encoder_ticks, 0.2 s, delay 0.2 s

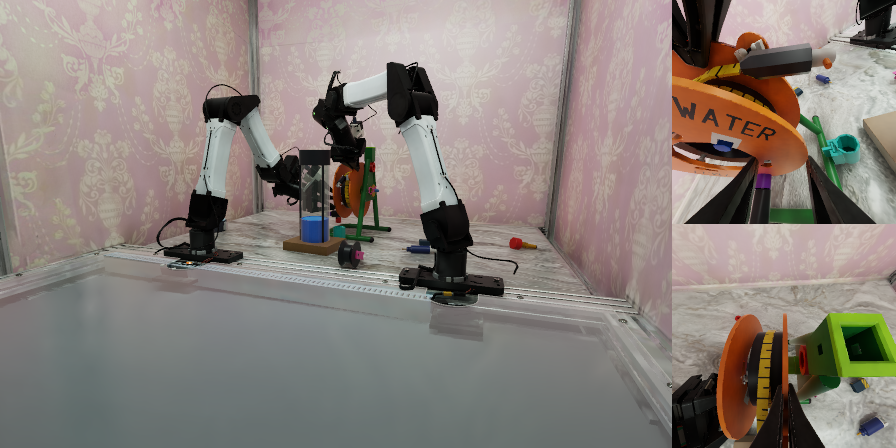R joints 54 113 109 -60 40 50, 358 10 220, 71 -10 -69, -11 -99 4, 5. L joints -11 106 51 14 68 70, 343 74 113, 9 -96 -25, -86 5 -50, 49. Camera -796 -343 273, 92 33 -19, 34 -94 0
2667,3335,3288,1370,2502,2622,5,1920,3251,2626,2210,2826,2846,49

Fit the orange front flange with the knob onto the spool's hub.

2670,3335,3288,1372,2500,2625,0,1915,3256,2628,2224,2826,2848,6
